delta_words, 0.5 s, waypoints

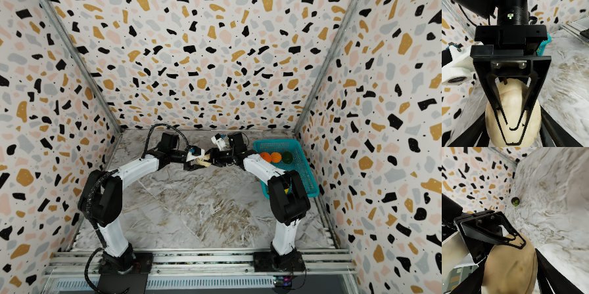R -65 714 505, -90 41 14, 44 85 29, 55. L -66 713 502, 90 41 15, 1 32 -95, 61. Camera 899, 1 78 63, 100 -1 0

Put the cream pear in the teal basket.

R right 24 up 6 near 4 tipaway 0 close 40 L left 34 up 7 near 10 tipnear 1 ccw 1 tipleft 1 open 33
